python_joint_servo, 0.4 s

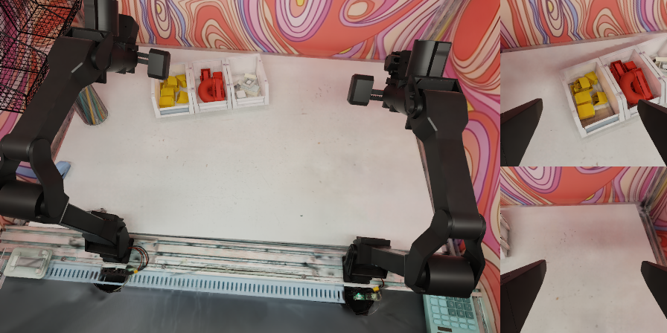R joints 0 71 75 -45 0 1, 356 -309 275, 76 -1 -65, -3 -100 -2, 86. L joints -5 83 84 -44 -1 3, 407 270 266, 73 -5 -68, -12 -99 -6, 84. Camera -159 -29 811, 47 2 -88, 8 -100 2
right.servo_j([-0.008, 1.241, 1.310, -0.777, 0.008, 0.026])
right.gripper.move(0.086)
left.servo_j([-0.095, 1.455, 1.471, -0.767, -0.021, 0.059])
left.gripper.move(0.084)

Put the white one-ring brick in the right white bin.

left.servo_j([-0.006, 1.239, 1.308, -0.787, 0.023, 0.024])
left.gripper.move(0.086)
